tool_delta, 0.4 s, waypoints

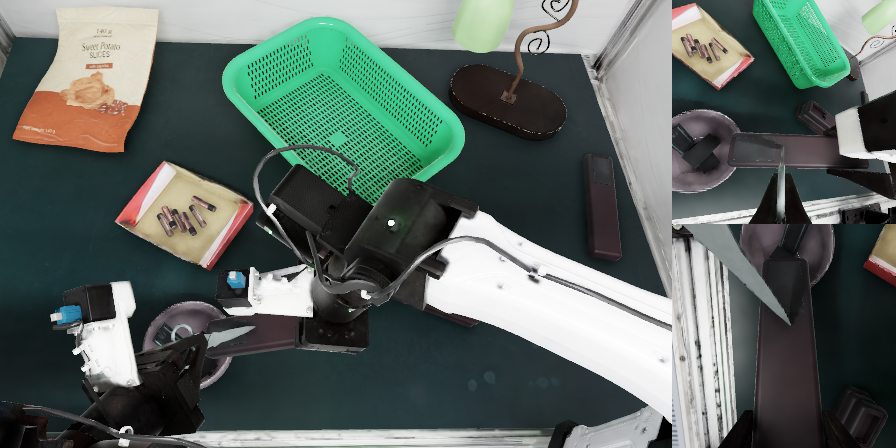R 0 560 171, -29 96 -1, -1 1 100, 46. L -117 515 128, 35 57 75, 84 -54 2, 4. Camera 728, 4 88 47, 100 -5 0

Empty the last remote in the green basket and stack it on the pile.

R503501499499502499454 L500485498498498499496
